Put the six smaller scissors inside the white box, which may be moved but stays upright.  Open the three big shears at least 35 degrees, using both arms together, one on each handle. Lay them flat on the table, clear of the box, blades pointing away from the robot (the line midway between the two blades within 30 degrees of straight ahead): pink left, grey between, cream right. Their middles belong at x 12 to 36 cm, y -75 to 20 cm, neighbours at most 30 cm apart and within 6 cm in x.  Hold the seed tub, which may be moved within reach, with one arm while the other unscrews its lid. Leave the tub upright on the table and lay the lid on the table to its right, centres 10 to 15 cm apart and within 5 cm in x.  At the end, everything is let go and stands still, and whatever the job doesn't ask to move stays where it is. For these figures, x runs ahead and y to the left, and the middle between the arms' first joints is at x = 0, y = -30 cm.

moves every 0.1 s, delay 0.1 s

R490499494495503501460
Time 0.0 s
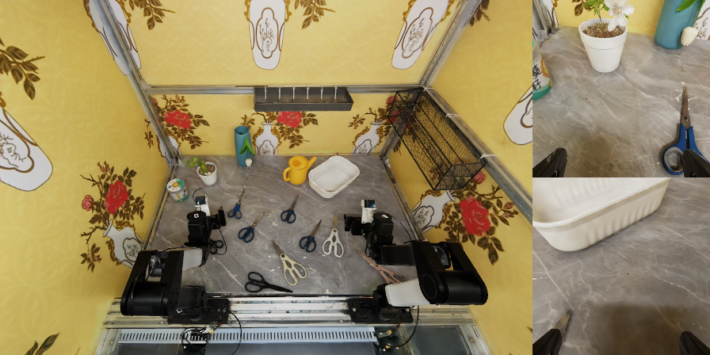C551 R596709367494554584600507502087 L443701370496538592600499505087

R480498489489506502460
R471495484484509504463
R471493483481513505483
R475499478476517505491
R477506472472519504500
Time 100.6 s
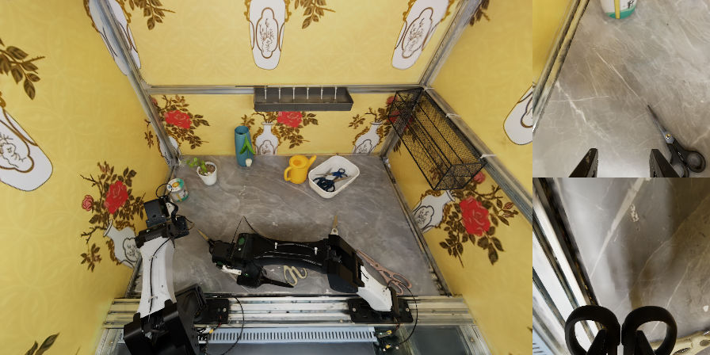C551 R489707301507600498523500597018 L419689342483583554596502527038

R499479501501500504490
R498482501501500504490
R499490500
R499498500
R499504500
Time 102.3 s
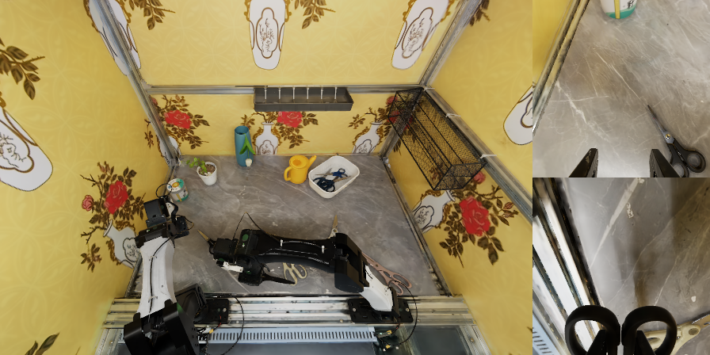C551 R492703303506600499520500598018 L419689342483583554596502527038

R526486538504494503490
R527481538505493504490
R521483528504494504490
R521486528504493503490
R524490529503493502490
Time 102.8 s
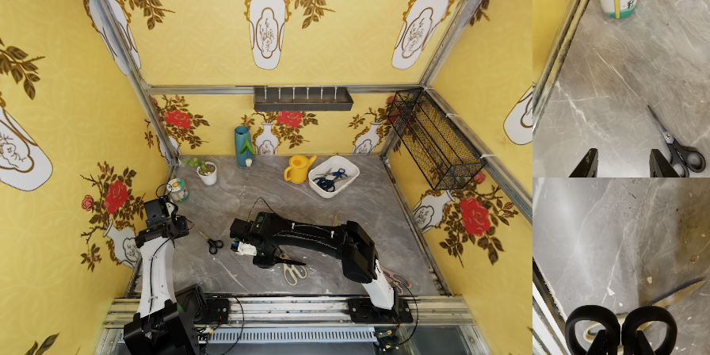C551 R501703317507600503516496599018 L419689342483583554596502527038

R529491534503492501490
R524490528503494501490
R524488529504494502490
R525489528504493502490
R529489532504492502490
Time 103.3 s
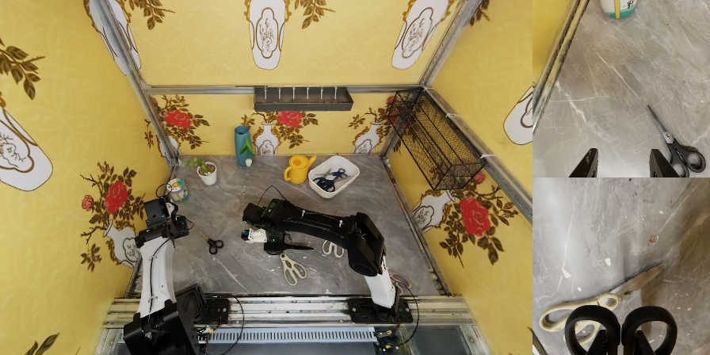C551 R510702328507600505510494599018 L419689342483583554596502527038

R523489526504494502490
R524489528505494502490
R525490528505493501490
R529490532504492501490
R524490525504494501490
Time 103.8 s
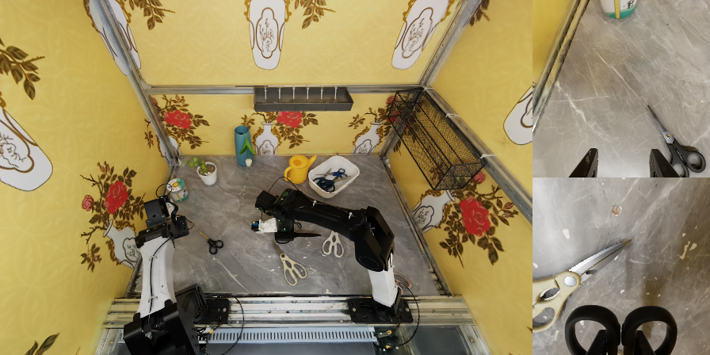C551 R519702339507599509503491600018 L419689342483583554596502527038

R525490527504493501490
R525490527504492501490
R528489531504491501490
R524490525504494502490
R525489526505494501490
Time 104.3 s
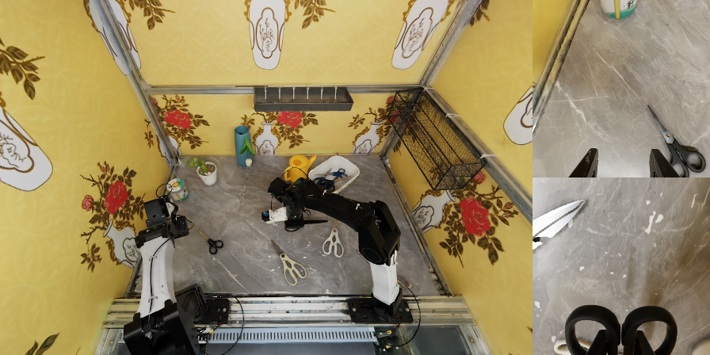C551 R528701352507599512497488599018 L419689342483583554596502527038

R524489527505493501490
R527489531505492501490
R522489525504493502490
R523488528505494502490
R522488530505492502490
